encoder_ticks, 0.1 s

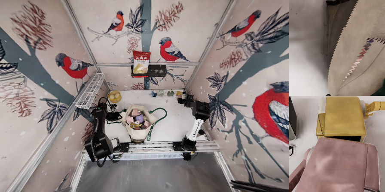R joints -18 123 70 16 -16 -12, 531 -430 36, 80 2 -61, 2 -100 -1, 70. L joints 21 70 58 -73 37 18, 220 280 174, 25 -53 -81, -5 -84 54, 10. Camera -120 59 884, 65 -1 -76, -2 -100 0
1847,3452,2844,2225,1871,1916,70,2282,2848,2707,1216,2466,2254,10

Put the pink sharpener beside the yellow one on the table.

1848,3447,2845,2212,1880,1914,31,2282,2848,2707,1216,2466,2254,5
